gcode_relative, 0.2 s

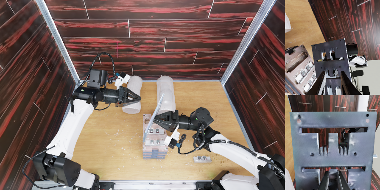R 223 2 309, 10 99 8, -8 -7 99, 12. L 292 83 364, 6 -95 -29, -32 -30 90, 22. Camera -111 57 890, 63 0 -78, 0 -100 -1

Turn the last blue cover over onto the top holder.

T1 G91 G1 X3.8 Y26.4 Z-22.0 A0.0 B-3.9 C5.0 S0.0
T2 G91 G1 X-9.4 Y-10.1 Z-7.4 A0.3 B0.9 C-1.0 S22.6
